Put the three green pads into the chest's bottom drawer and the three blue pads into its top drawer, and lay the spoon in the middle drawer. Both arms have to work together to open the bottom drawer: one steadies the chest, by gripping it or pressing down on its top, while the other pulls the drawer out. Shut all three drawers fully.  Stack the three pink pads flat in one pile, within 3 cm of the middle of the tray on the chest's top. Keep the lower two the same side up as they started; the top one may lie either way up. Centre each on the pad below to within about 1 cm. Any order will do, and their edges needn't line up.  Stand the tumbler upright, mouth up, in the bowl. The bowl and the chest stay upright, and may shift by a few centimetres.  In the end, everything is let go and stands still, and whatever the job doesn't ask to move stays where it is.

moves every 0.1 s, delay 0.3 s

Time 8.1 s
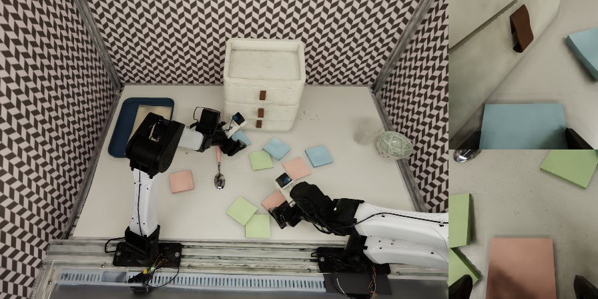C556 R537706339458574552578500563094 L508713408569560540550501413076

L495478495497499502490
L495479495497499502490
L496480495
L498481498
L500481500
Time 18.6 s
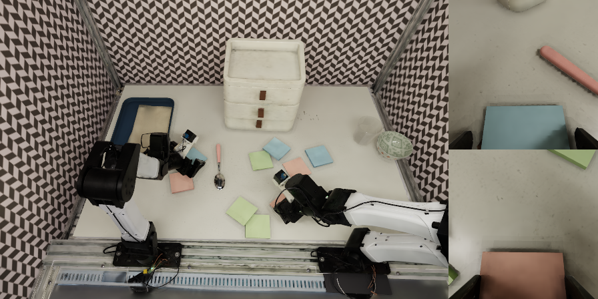C556 R541709342469584545579496562075 L465712389552563557574499433093

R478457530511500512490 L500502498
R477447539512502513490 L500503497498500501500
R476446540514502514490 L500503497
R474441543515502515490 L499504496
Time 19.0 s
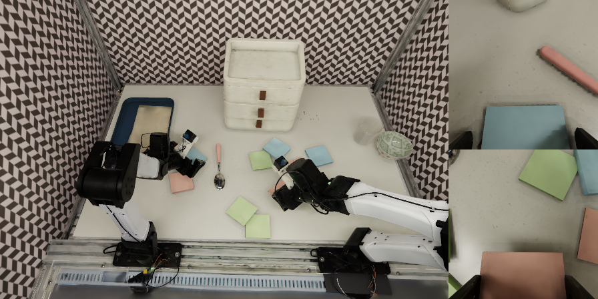C556 R539702348468583546579497561075 L465712389552563557574499433093

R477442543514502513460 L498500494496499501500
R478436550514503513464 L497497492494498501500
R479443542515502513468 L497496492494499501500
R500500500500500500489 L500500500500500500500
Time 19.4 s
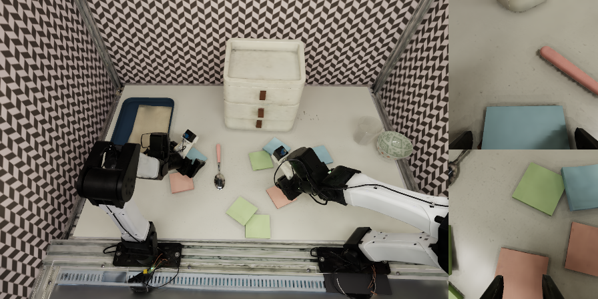C556 R538695354467581548581498559034 L465712388552563557574499433093

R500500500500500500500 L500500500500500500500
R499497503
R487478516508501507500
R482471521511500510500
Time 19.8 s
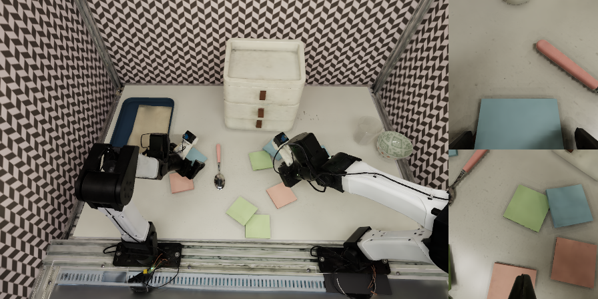C556 R541694357472585545583497556000 L465712387552565555574497433093

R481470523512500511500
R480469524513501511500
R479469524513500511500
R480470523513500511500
